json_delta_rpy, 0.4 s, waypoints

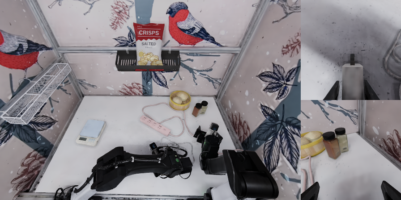R 355 -364 98, 92 -33 -24, -35 -94 -6, 94. L 187 -60 31, 45 28 -85, 51 -86 -2, 37. Camera -88 -37 802, 70 2 -71, 2 -100 -1

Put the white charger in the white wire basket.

{"right": {"position": {"x": 0.0, "y": 0.0, "z": 0.1}}, "left": {"position": {"x": 0.4, "y": -1.1, "z": -1.0}, "rotation": {"roll": 0.1, "pitch": -0.1, "yaw": 0.0}, "grip": 0.38}}
